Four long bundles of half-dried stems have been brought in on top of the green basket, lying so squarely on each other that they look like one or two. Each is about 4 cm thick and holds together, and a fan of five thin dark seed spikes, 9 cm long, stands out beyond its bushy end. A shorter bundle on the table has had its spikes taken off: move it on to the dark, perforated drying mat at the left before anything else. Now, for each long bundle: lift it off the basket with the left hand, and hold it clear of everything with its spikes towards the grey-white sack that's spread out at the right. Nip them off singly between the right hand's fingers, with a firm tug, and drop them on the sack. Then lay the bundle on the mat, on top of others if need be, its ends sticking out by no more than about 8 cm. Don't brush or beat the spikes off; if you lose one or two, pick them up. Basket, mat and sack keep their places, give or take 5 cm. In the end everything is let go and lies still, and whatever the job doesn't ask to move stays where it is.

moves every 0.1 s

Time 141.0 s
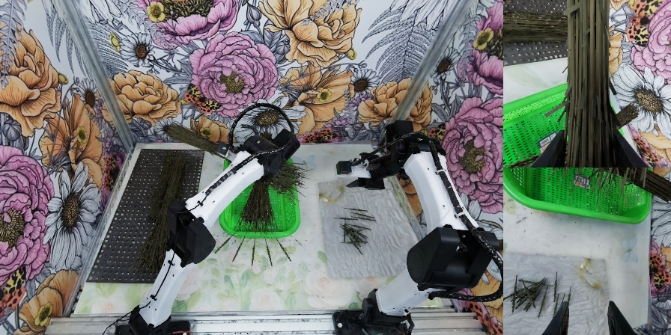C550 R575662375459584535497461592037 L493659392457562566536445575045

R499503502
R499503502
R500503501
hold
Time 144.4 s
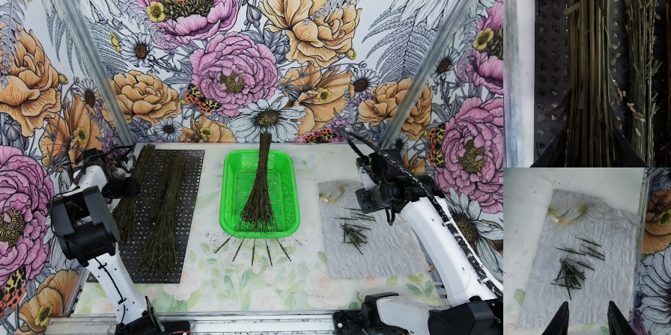C550 R591666359521586547594470514037 L396707391511590543599487501045

R515499489503527500500 L506526509506504498490
R514499491503524500500 L506519509507504498490
R513498493503521500500 L506515509507504498490
R511497496503517499500 L506511508506504498490
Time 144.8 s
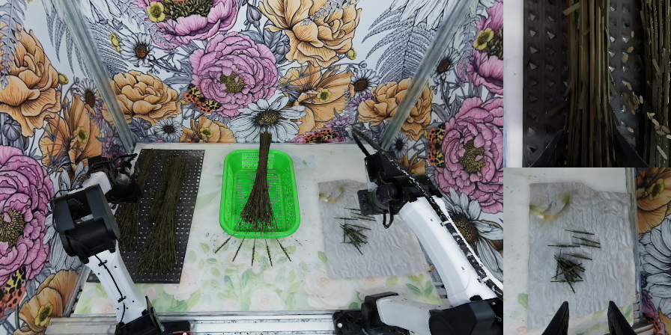C550 R594667356529587541595471494037 L396714392511589544599488501045

R509496498503514499500 L506508507505504498490
R506494500503509499500 L507505505505503498516
R506494501504506498500 L507503504504503498516
R505494502504504498500 L508502503504503498515
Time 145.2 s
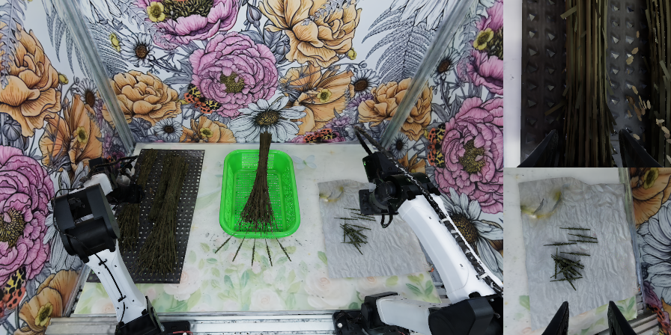C550 R595667355531587538595471487037 L395715393510589545599488500059

R504494503504503498500 L508500503504503497500
R504494503503502498500 L508501502503503497500
R504495503503501498500 L509501501503503497500
R503495503503501498500 L507500501502503498500
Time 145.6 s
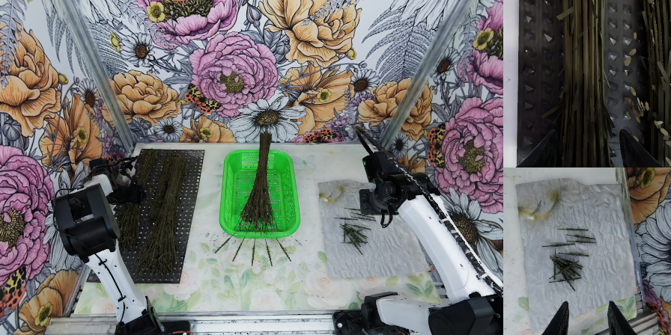C550 R595667355533586538594471485037 L396716393511588546599487500060

R502496502503501499500 L505499501502503498500
R501496502 L503497502
R500497502 L502497502
R500497502 L502498501
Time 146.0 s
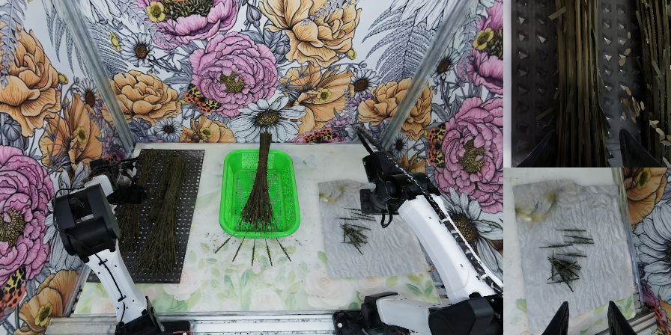C550 R596666355534586539594470484037 L397716393513587547599486497061

R499497502 L501498501
R499499502 L501498500
R500500501
hold
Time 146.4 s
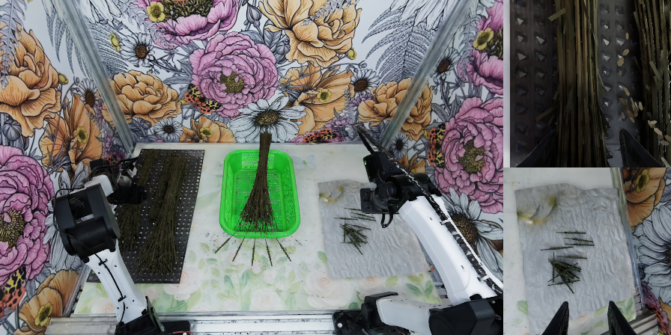C550 R596665355534585540594470483037 L397716393514587547599486497061

hold
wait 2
L497484500500500500507
L495469500500500501507
L503449499500499501510
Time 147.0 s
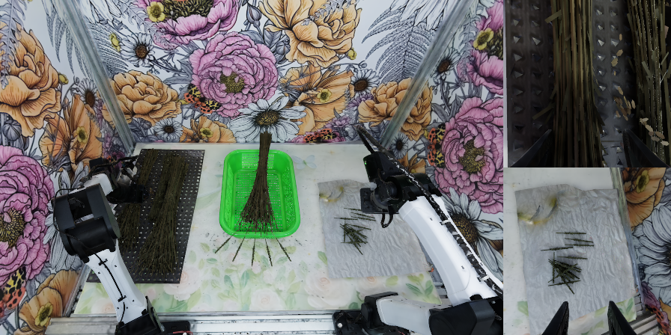C550 R596665355534585541594470483037 L398713393516587547599484496069

L511431500501499503507
L531430496501499503500
L549439495500498503500
L560453491497497502500
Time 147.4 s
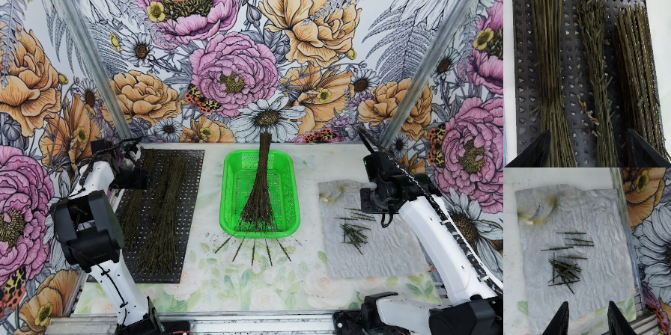C550 R596665355534585541594470483037 L410692395517584551599486490074

L559463489496495502500
L556472488495493502500
L554475489495492503500
L555479491496491504500
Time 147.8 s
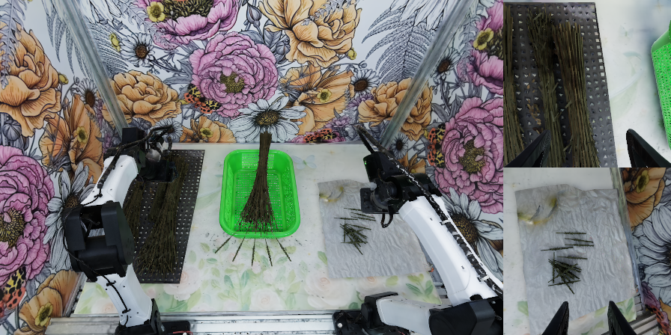C550 R596665355534585541594470483037 L434682394519585549598485487074

L556480493497491504500
L555479496499490505500
L554477500501490505500
L554478503502489505500
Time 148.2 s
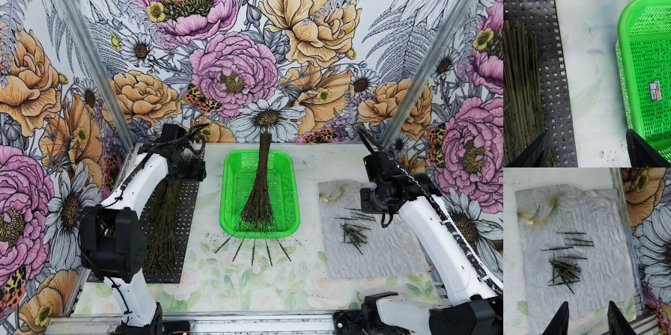C550 R596665355534585541594470483037 L459678391519587546598486486074

L554482504502489505500
L555490505501489505500
L555501507500489505500
L555506507499489506500
